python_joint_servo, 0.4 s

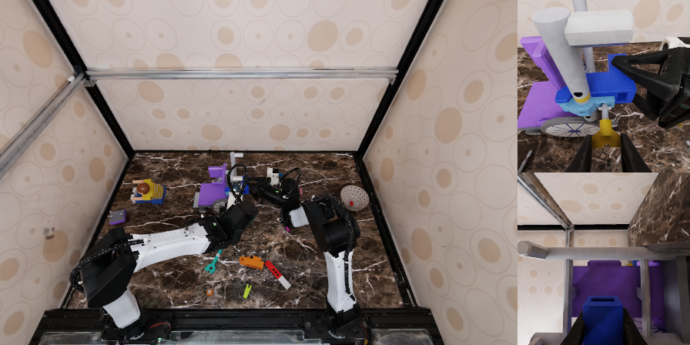R joints 21 121 56 65 -39 90, 448 -20 151, 50 86 0, 0 0 -100, 30. L joints -56 101 65 -6 -44 -32, 350 7 159, 88 -4 -48, -5 -100 -1, 27. Camera -109 -58 888, 64 -1 -77, 0 -100 1
right.servo_j([0.372, 2.118, 0.985, 1.131, -0.676, 1.570])
right.gripper.move(0.030)
left.servo_j([-0.976, 1.761, 1.127, -0.111, -0.769, -0.554])
left.gripper.move(0.027)

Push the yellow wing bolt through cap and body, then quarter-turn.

right.servo_j([0.372, 2.118, 0.985, 1.131, -0.675, 1.570])
right.gripper.move(0.024)
left.servo_j([-0.966, 1.772, 1.107, -0.041, -0.777, -0.522])
left.gripper.move(0.021)
